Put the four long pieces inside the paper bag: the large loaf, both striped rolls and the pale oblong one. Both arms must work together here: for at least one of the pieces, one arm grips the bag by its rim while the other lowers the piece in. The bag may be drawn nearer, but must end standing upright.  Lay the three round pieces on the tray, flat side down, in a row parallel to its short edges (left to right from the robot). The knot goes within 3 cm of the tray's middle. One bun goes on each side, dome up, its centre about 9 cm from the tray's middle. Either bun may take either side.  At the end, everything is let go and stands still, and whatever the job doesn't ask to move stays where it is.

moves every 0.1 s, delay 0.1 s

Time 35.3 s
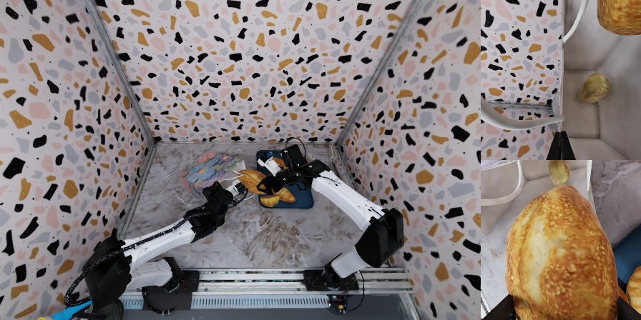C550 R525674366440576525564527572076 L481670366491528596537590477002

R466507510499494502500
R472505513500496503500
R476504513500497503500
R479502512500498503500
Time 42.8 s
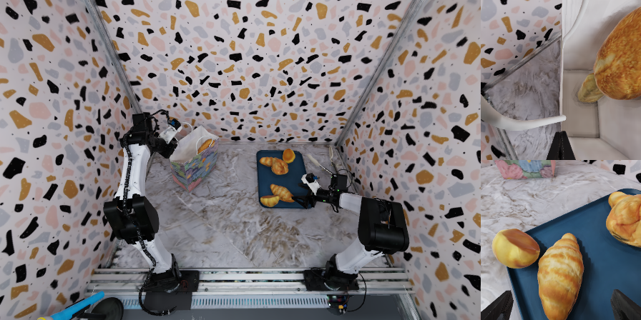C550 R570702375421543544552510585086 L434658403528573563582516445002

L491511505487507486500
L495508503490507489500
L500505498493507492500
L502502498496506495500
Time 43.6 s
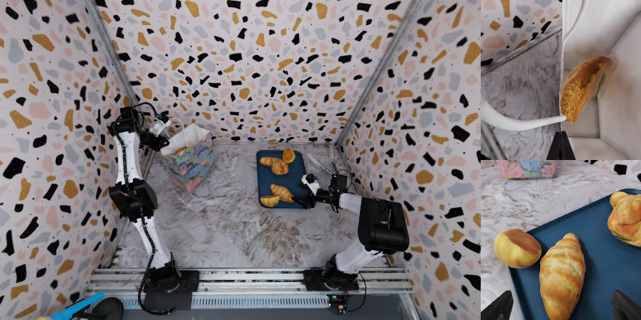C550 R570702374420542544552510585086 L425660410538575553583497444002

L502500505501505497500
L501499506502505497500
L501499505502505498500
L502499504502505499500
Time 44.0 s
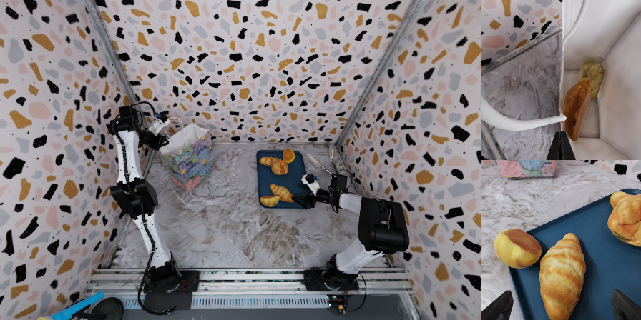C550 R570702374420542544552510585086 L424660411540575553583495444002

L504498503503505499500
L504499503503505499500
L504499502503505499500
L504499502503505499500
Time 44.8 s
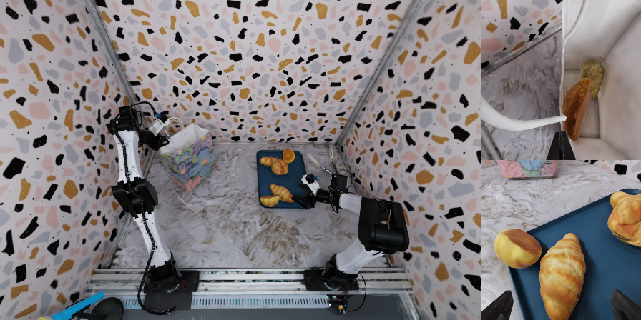C550 R570702374420542544552510585086 L424661411542575552581495442002

L501497502
L500497502
L500497502
L500497502
L500497501
L499496501
L499497501
L500497501
L500497501
L500497501
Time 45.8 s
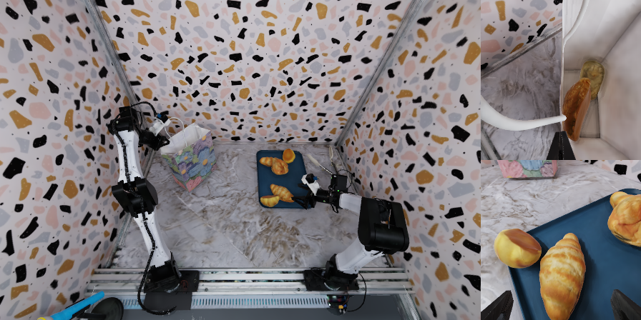C550 R570702374420542544552510585086 L425661412543574552580495441002

L499497500
L500498500
hold
hold
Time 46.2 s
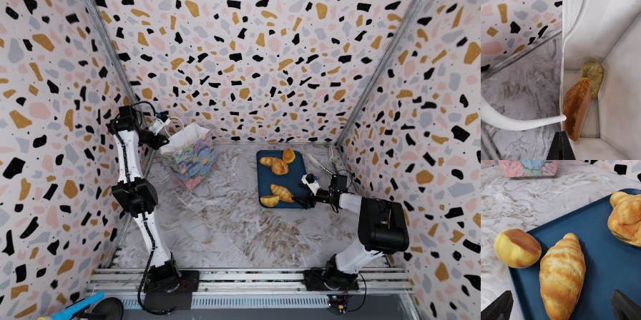C550 R570702374420542544552510585086 L424660412543574553580496441002

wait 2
R495506507502501499500 L500497503506498506500
R490513515505502499500 L499493506511497511500
R486521516504502499500 L508486495514496515500
R483524515503502499500 L516482488515496519500
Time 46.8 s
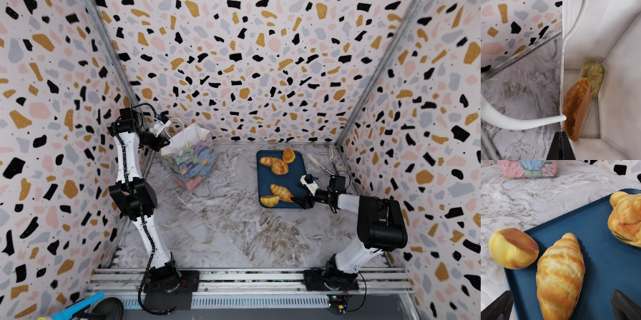C550 R567707376420542544551509585086 L426661410540573555581500441002

R488515514503502499500 L513482490514496517500
R490513513503502499500 L514480488514495517500
R490514512502502500500 L514481488515494518500
R491512509 L508484490512493516500
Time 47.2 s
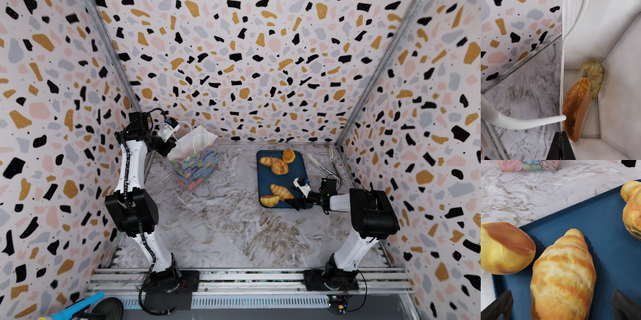C550 R563713377420542543551509586086 L434658405533571562579515441002

R493510507 L512483487513493517500
R496504508501502499500 L512485486514492518500
R498501508 L506487488513492515500
R497503506 L510486485514492516500
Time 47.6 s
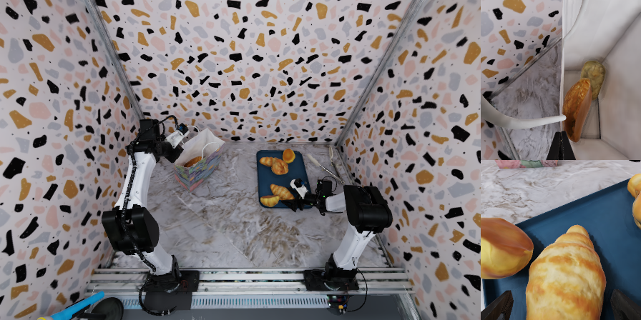C550 R560717378420542542551510586086 L444656396523568569575532443002

R497503506 L510487486515491517500
R498502506 L504487490514491515500
R499501505 L507489488515491517500
R500500505 L508490487516490517500
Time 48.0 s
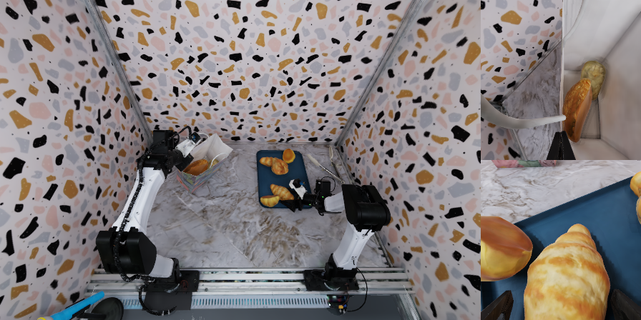C550 R560718378420542542551510586086 L451656391517565574571544445002

R500500504 L503490490515490515500
R500500504 L505492489516489516500
R500500504 L508493488517489516500
R500501503 L503493490515489514500
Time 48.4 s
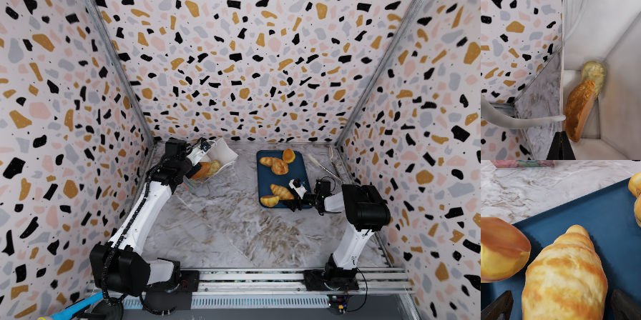C550 R560717379420542543551509585086 L460657383508557582564560452002

R500500502499501500494 L505494488516489514500
R500500502499500500494 L508496487517489514500
R500499501500500500488 L504495488516489512500
R500499501500500500488 L506496487517489512500
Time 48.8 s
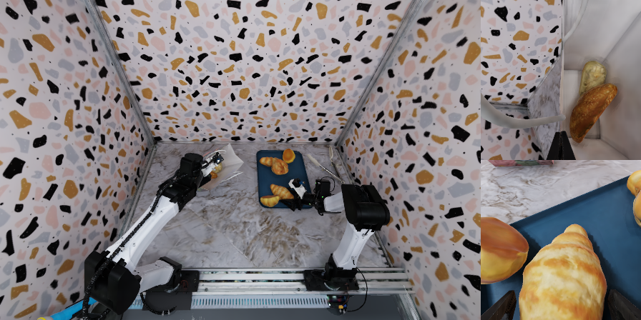C550 R560718379421542544552510585079 L467659378503550587557570458002

R500499501500500500488 L508497486517490512500
R500499501500500500488 L505496488516490510500
R500499501500500500488 L505499489514491509500
R500499501500500500488 L504500490513492507500
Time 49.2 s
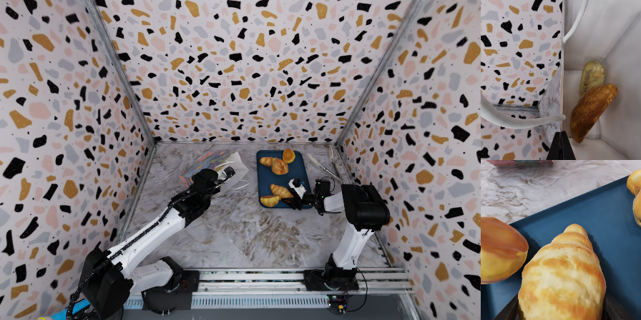C550 R560718379421543544552510585061 L474663372498541591548580465002

R500499501500500500488 L505503489512493508500
R500499501500500500488 L504503490510493506500
R500499501500500500494 L499499494508493504500
R500499501500500500494 L498500496507494503500
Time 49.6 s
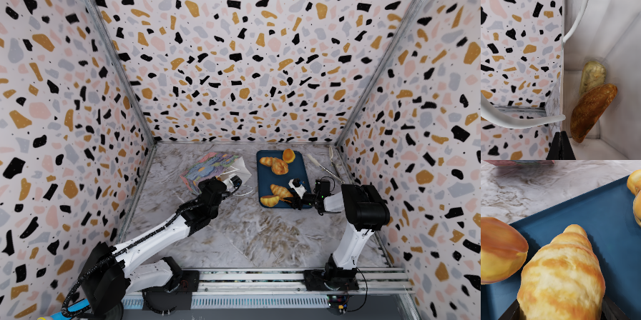C550 R560718379421543544552510585058 L479666368496534594542586470002

R500499501500500500494 L497501497506494503500
R500499501500500500504 L497503497505494503500
L497503498504494503500
L497504498504494503500
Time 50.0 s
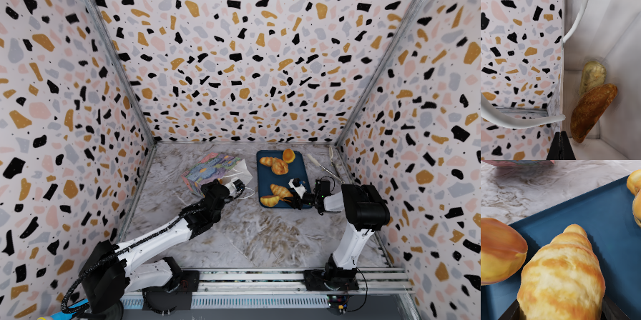C550 R560718379421543544552510585058 L481668367496532595539588472002

L497505497503495503500
L498506497503495503500
L497506497503496503500
L496505498502496502500
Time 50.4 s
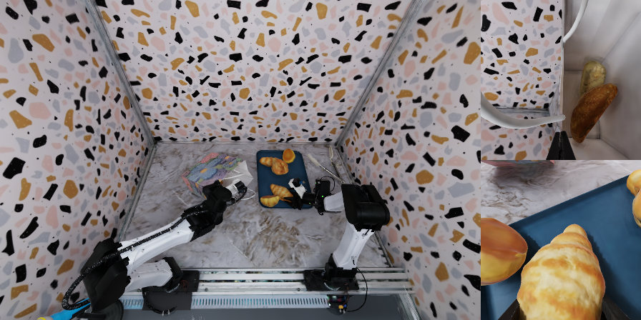C550 R560718379421543544552510585058 L482669366495530595537589474002

L495504499502496502500
L494503500501496501500
L494503500501495501500
L494503499501495501500
L494503500501496501500
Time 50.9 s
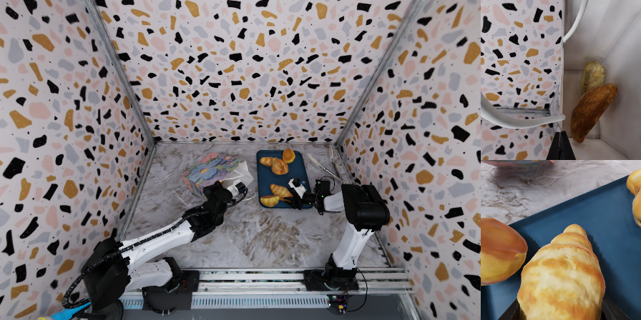C550 R560718379421543544552510585058 L482669366495530595537589474002

L494503500501496501500
L494502500501496501500
L495502500500497501500
L495502499
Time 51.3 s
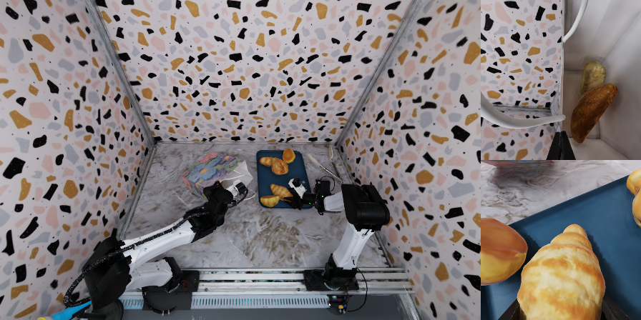C550 R560718379421543544552510585058 L482669366493528596538590476002

L496502499
L497502499
L498502499
L499502499
